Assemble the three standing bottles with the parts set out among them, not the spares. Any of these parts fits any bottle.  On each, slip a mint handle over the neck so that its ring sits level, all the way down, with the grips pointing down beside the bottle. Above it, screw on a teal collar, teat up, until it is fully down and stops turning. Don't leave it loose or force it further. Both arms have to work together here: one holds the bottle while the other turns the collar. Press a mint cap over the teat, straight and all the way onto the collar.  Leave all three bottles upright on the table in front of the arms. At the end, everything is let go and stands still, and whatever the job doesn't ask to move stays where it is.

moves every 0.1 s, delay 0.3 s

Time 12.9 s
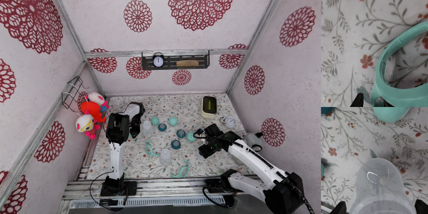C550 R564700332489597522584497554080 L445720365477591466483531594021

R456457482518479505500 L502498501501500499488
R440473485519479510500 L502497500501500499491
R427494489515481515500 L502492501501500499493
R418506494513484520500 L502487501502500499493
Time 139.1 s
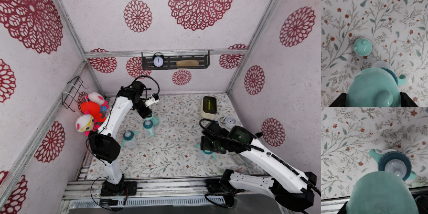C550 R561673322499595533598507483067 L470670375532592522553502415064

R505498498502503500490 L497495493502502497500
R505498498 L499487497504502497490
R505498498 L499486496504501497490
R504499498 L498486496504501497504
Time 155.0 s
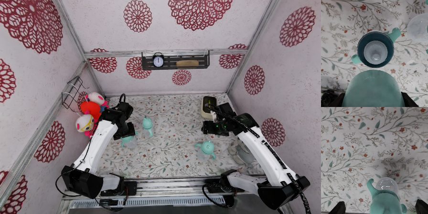C550 R564668347487591539599514498082 L445673345495598520596499528064

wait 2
L500500505
L498502510
L496504519
L495508527
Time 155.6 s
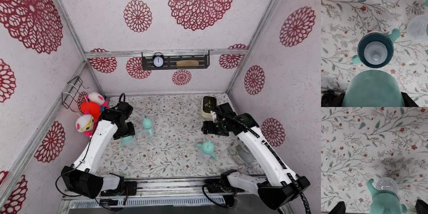C550 R564668347487591539599514498082 L445673345495598521596499528064

L497510532
L499510532502502499490
L502515525503502499490
L503520518504502498490
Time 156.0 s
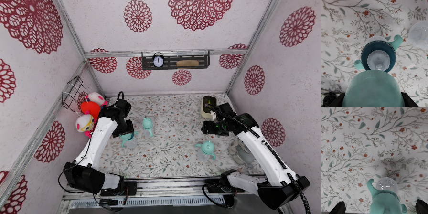C550 R564668347487591539599514498082 L442674350494598519596501529064

L504527511
L503533505499501499490
L503528503
L503523502
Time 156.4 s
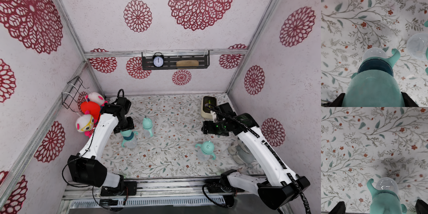C550 R564668347487591539599514498082 L442678356494597521596500528064

L503521500500500499490
L503519499499500499490
L503517496498500498490
L504518493495501499490
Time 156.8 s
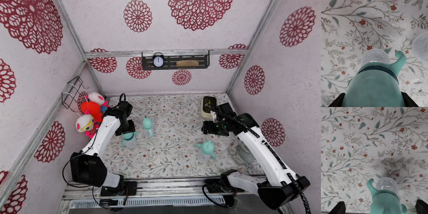C550 R564668347487591539599514498082 L442686356494598520596501528064

L504519490494501499490
L504520490493500499490
L504516491494500499490
L504511494496500499490
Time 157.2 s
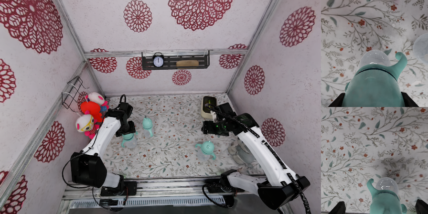C550 R564668347487591539599514498082 L442687356494598521596500528064

L504501498498501499490
L504493499500501499490
L504490499
L505489500
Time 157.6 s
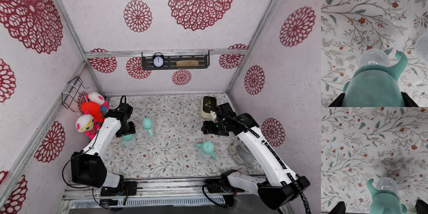C550 R564668347487591539599514498082 L442688355494598520596501528064

L505493500
L504497499
L504500499
L504500500
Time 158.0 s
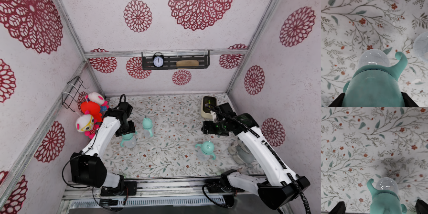C550 R564668347487591539599514498082 L442685355494598520596501528064

L505500501
L504500501
L504500501
L503500501
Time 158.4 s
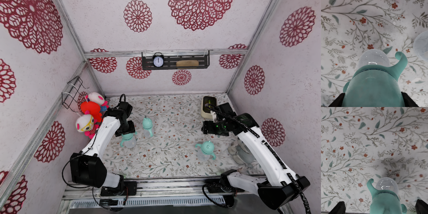C550 R564668347487591539599514498082 L442684355494598520596501528064

L503500501
L502501500
L502501500
hold
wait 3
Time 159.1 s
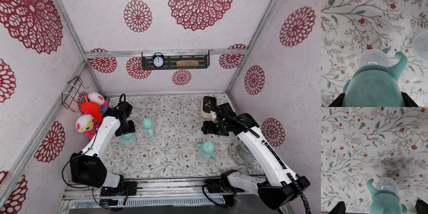C550 R564668347487591539599514498082 L442684355494598520596500527064

hold
L500503502
L500504503501499500490
L500509503
L500513502
L499515499
L499514497499500500490
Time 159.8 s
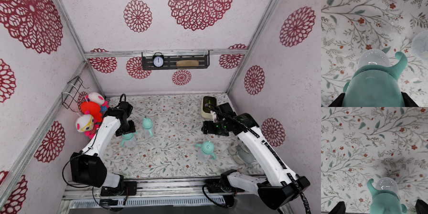C550 R564668347487591539599514498082 L443685356495598521596499528064

L499509497
L499506497
L499505497499500500519
L499505497499500500519
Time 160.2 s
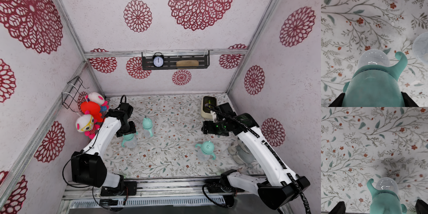C550 R564668347487591539599514498082 L443688356495598520596499528064

L499497496499500500513
L499490495
L498473495500500500500
L497458496503500500500
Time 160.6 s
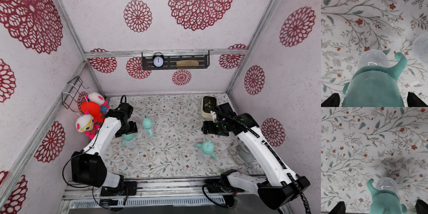C550 R564668347487591539599514498082 L443688356495598521596499528082

L494452501509500499500
L490455501513500499500
L482459511521502498500
L474460524528503497500
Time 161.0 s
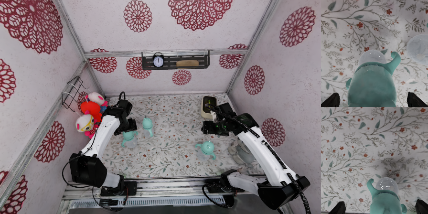C550 R564668347487591539599514498082 L443678358496597525596497528082

L471472529527504498500
L473486528522506501500
L485497521513507502500
L493498515508506502500
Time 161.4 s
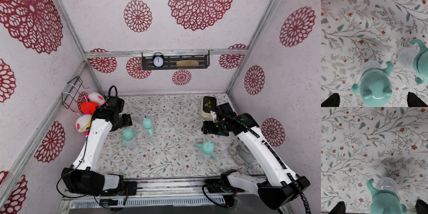C550 R564668347487591539599514498082 L436665361498588547595487528082

L499496510506505502500
L499497506504503501500
L498499504503502501500
L498499503
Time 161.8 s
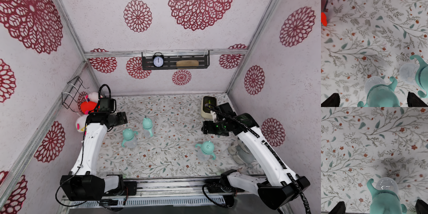C550 R564668347487591539599514498082 L433665366499584555597487522082

L498500502
L498498501
L499498500
L499498500
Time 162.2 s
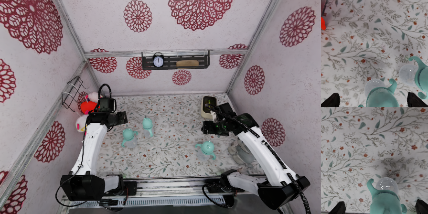C550 R564668347487591539599514498082 L432665367499583556597487521082

hold
hold
hold
hold
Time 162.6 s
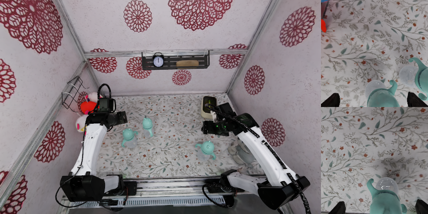C550 R564668347487591539599514498082 L432665367499582557597487520082

hold
hold
hold
hold
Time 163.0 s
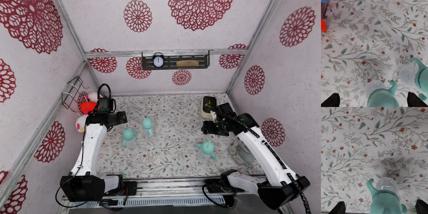C550 R564668347487591539599514498082 L432665367499582557597487520082

hold
hold
hold
hold
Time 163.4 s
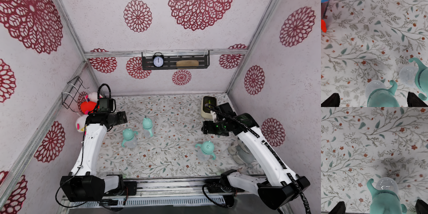C550 R564668347487591539599514498082 L432665367499582557597487520082

hold
hold
hold
hold
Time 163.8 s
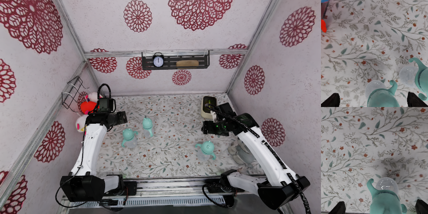C550 R564668347487591539599514498082 L432665367499582557597487520082

done
